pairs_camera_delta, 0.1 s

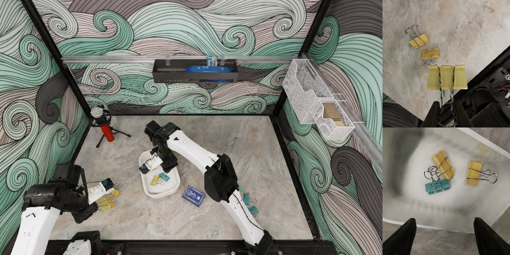R -127 167 888, -19 62 76, -63 -67 39, 69. L -356 290 715, 7 49 87, 66 63 -41, 20. Camera 893, 0 -66 -75

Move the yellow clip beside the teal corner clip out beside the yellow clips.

R: position x=-6 y=+10 z=+3 rotation rx=-2.6 ry=-1.4 rz=-0.9 grip=+1 | L: position x=+0 y=+0 z=+0 grip=-20
